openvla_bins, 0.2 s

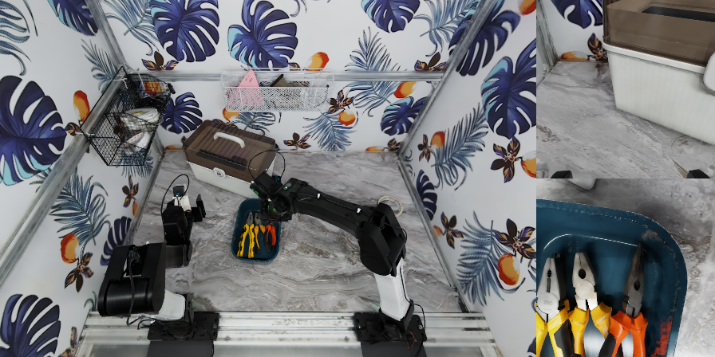R 13 125 889, -13 31 94, 99 7 12, 40. L -280 70 904, -9 -61 79, 100 -7 6, 63. Camera 882, 1 -63 -78

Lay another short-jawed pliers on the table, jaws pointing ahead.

95 133 133 131 133 126 109 128 128 128 128 128 128 174
